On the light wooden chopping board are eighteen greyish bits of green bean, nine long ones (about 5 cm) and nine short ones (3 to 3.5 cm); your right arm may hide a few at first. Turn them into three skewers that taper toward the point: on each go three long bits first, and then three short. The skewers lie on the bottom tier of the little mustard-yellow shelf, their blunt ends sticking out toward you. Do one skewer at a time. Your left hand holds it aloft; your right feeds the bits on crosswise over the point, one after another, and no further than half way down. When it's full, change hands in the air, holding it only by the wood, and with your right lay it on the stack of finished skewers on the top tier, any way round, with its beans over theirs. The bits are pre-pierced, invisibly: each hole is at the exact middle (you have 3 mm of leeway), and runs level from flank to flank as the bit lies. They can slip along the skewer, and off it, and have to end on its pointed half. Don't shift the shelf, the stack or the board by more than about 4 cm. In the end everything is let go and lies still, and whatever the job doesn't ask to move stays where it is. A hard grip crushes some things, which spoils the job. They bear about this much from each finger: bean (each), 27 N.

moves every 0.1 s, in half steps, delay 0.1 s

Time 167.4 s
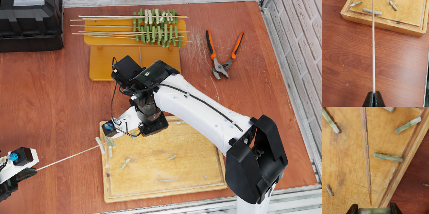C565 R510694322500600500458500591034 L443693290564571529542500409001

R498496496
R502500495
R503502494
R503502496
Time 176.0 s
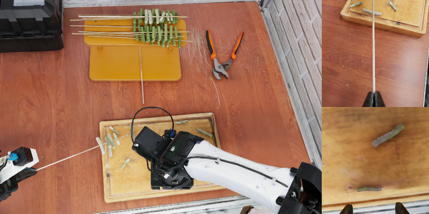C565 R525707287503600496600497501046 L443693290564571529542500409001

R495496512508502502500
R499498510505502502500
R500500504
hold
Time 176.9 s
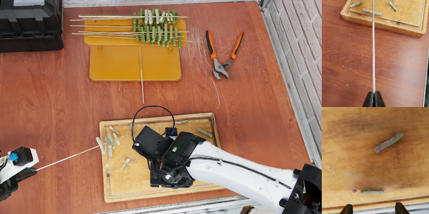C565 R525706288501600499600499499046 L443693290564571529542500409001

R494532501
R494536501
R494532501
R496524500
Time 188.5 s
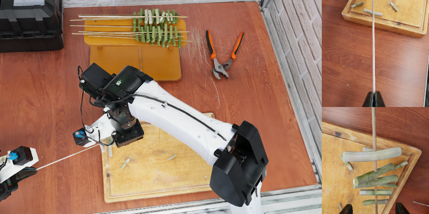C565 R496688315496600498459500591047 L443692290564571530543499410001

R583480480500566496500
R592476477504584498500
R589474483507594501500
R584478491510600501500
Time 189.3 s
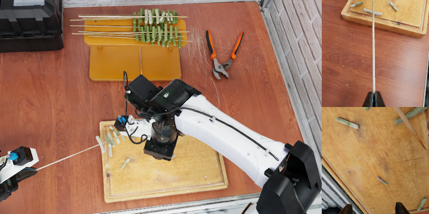C565 R523693303503600493545505589047 L443693290564571530543499410001

R540568510514596501500
R529564516517588502500
R516542525519572506500
R509528529520558507500
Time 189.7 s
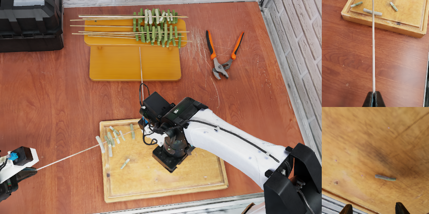C565 R529704300505600492574502567047 L443693290564571530542499409001

R503512530520540507500
R503504526517528507500
R500494525516518505500
R501490522514512504500
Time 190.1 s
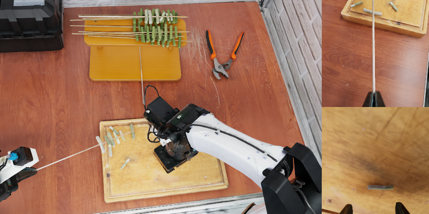C565 R529707301503600494584501555047 L443693290564571530542499409001

R503490521513508502500
R504490520511504503500
R504490520511504503500
R504490516510502501500
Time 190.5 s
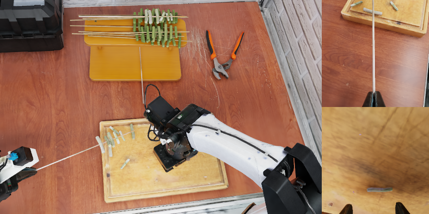C565 R529706303501600497585501552047 L443693290564571530542499409001

R503494510507502501500
R502498504
hold
hold
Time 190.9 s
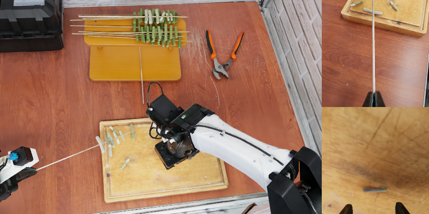C565 R530706304501600500585499552047 L443693290564571530542499409001

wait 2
R498514501
R497526504
R498534505
R498538505
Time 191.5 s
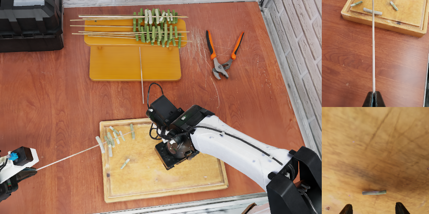C565 R530708304500600501586499552047 L443693290564571529542499409001

R498534505
R499528503
R497518504
R498514501
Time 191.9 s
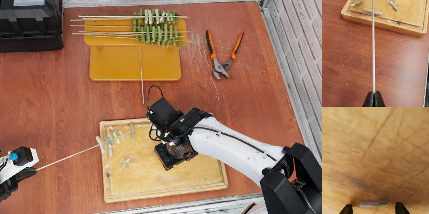C565 R529711305500600501586500551047 L443693290564571529542499409001

R500512500
R502512499
R502512499
R502510499
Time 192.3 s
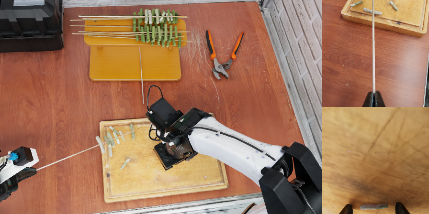C565 R529712305500600500586499551047 L443693290564571529542499409001

R500504500
R500502500
hold
R500502500500500500495
R500502500500500500495
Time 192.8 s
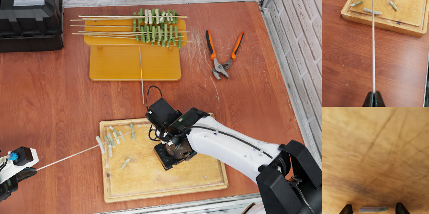C565 R529712305501600500586499551046 L443693290564571529542499409001

R500502500500500500494
R499502498499498498494
R499502498499498498494
R499502498499500498494
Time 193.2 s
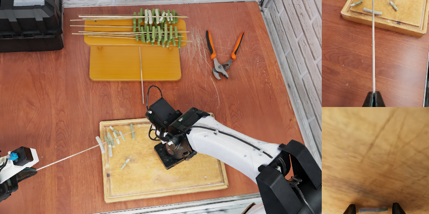C565 R529712305501600500586499551037 L443693290564571529542499409001

R501502497498500501494
R501502497498500501494
R501502497499500498494
R501502497499500498495
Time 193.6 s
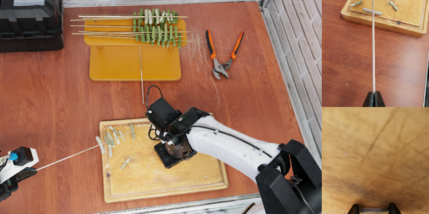C565 R529712305501600500586499551031 L443693290564571529542499409001

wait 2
R501482497499500498507
R501462497
R494438506497490499500
R485420515500480500500
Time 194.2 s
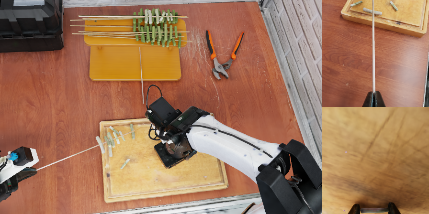C565 R529710305502600499586499552030 L443693290564571529542499409001

R478426523501450502500
R478446523499424498500
R478464526495404496500
R472470531495394496500
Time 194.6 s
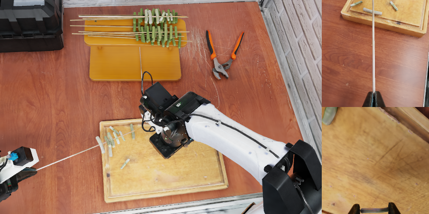C565 R523701312500600500563500578030 L443693290564571529542499409001

R467468536498390496500
R466464539499388498500
R468464538499386498500
R469466535499384498500
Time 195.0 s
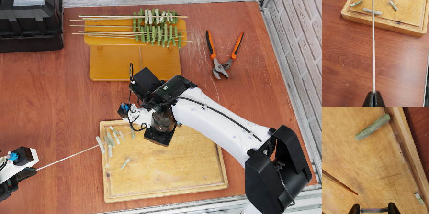C565 R518698319500600501522499598030 L443693290564571529542499409001

R477470524498394496500
R483474514498402496500
R480476502496424497500
R475478491496440497500
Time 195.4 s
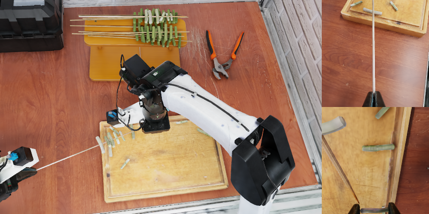C565 R514696324500600501475499597030 L443693290564571529542499409001

R476480486496460497500
R480484477496470497500
R489486476497482499500
R495486482497488499500
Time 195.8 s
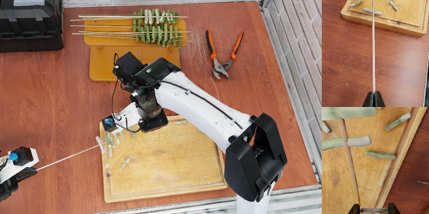C565 R510695324500600501459499591030 L443693290564571529542499409001

R500486487497494499500
R500486487
R500486487
R498486488
